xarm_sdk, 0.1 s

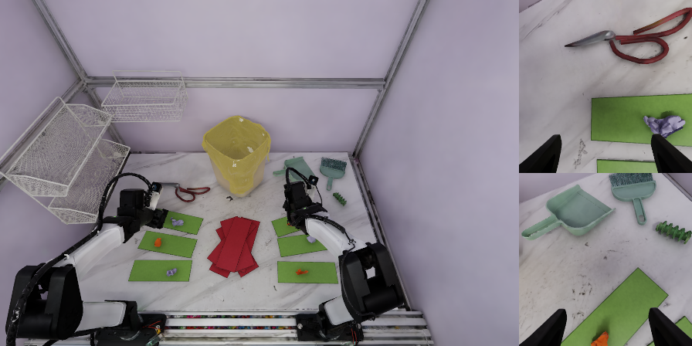R 385 -253 115, 67 -23 -71, -40 -91 -8, 76. L 361 303 97, 65 5 -76, -24 -94 -26, 78. Camera -109 -81 905, 63 -1 -78, 0 -100 1
right.set_servo_cartesian([385.0, -253.0, 114.5, -173.8, -44.6, -28.2])
right.set_gripper_position(696)
left.set_servo_cartesian([361.1, 303.4, 97.5, -161.1, -36.5, -25.9])
left.set_gripper_position(712)

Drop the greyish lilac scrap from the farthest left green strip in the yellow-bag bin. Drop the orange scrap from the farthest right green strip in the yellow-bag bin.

right.set_servo_cartesian([358.0, -237.2, 99.7, -177.0, -27.9, -29.2])
right.set_gripper_position(654)
left.set_servo_cartesian([347.1, 285.2, 92.9, -165.8, -24.0, -33.7])
left.set_gripper_position(691)
